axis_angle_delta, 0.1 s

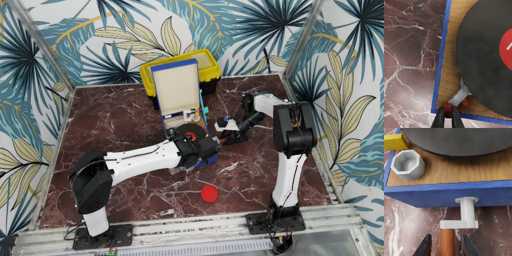R 323 -165 62, -20 69 -70, 98 17 -11, 36. L 229 27 110, 45 17 -87, 34 -94 -1, 11. Camera -139 -7 882, 55 -3 -84, -8 -100 -1

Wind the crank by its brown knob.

right gripper: 3.6
left position: 0.0 0.2 0.0; rotation: 0.17 -0.56 0.81 0.9; gripper: 0.0
